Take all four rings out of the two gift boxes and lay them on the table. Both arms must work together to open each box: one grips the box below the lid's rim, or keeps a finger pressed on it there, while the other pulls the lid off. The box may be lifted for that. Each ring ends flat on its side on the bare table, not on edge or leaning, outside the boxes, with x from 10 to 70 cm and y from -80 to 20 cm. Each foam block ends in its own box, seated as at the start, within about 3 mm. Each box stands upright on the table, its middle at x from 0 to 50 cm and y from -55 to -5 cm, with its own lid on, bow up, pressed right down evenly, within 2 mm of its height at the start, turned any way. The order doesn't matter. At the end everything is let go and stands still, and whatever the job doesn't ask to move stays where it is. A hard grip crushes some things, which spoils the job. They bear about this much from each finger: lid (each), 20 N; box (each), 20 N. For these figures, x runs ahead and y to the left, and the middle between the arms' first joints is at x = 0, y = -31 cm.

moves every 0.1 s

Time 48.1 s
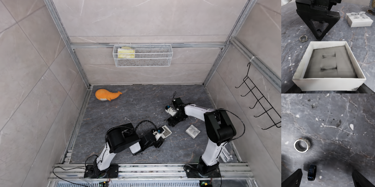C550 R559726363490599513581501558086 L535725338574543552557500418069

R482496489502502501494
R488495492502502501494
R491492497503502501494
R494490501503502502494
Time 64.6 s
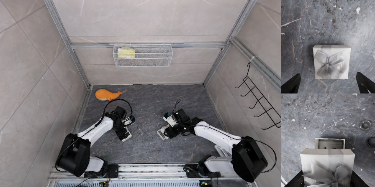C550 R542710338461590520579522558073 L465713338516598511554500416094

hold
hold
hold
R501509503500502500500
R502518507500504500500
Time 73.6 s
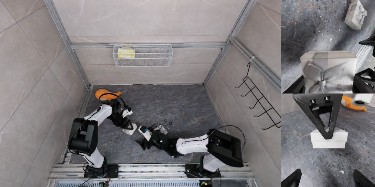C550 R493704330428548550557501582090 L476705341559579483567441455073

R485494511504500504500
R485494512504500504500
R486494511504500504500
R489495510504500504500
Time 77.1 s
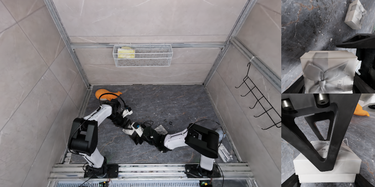C550 R481709340427544552557499582084 L476705342558579483567441454073

R497496502
R497496502
R497496502
R498497502
R498498501
hold
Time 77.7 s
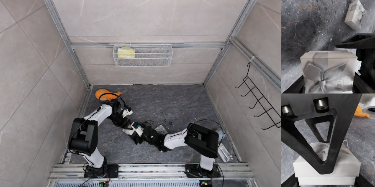C550 R481708340426543552557499582084 L476705342558579483567441454073

hold
hold
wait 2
R500500500500500500495
R500500500500500500495
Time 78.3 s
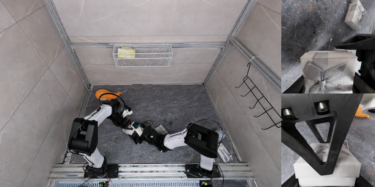C550 R481708340426542552557499582081 L476705342558579483567441454073

R500500500500500500495
R500500500500500500495
R500500500500500500495
R500500500500501500495
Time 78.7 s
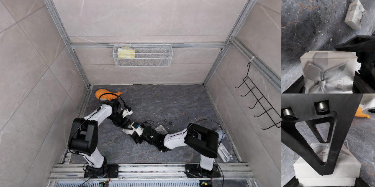C550 R481708340426542552557499582074 L476705342558579483567441454073

R500500500500500500495
R500500500500500500495
R501500500500500500495
R501500500500500500495
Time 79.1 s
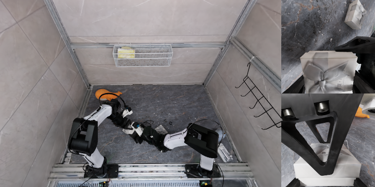C550 R481708340426542552557499582069 L476705342558579483567441454073

hold
hold
R500500500500500500508
L498496502
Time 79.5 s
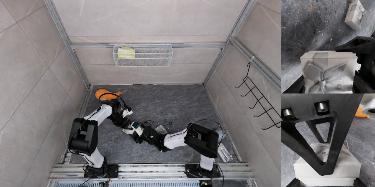C550 R481708340426542552557499582069 L476705342558579483567441454073

L495491504
L490483507
L486478509
L483475508
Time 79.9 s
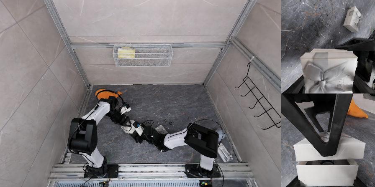C550 R481708341426542553558499582069 L473700345559579485567442455073

R500501498 L482475505499502501500
R500501498 L474488492501502507500
L466501480504502513500
L472507477503502512500
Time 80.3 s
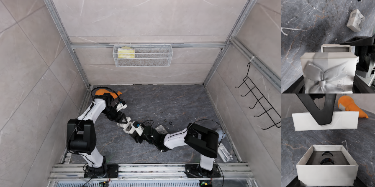C550 R481708341426542553558499582069 L465696347555583490571447453073

L470509475507502515500
L468512477510502517500
L473513481508502514500
L470515484510502515500
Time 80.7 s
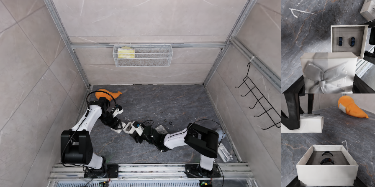C550 R481708341426542552558499582069 L457698341543590496577461449073

L468520486512502517500
L474519486510502514500
L475522487511501515500
L476528491513501515500
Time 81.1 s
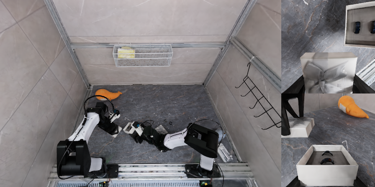C550 R481708341426542552557499582069 L450704336531595504580476446073

L477530491511501515500
L481532494511501514500
L485529501511501512500
L488530501510501511500
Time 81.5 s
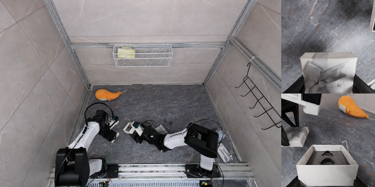C550 R481708341426542552557499582069 L445715331520598510583489445073

L491525502509501509500
L493519504509501508500
L496515505508501505500
L498512505506501504500
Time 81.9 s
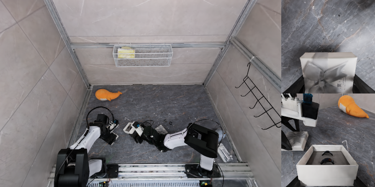C550 R481708341426542552557499582069 L443721331514598514583496444073

L499511504504500503500
L499511503503500502500
L500511500
L500512498
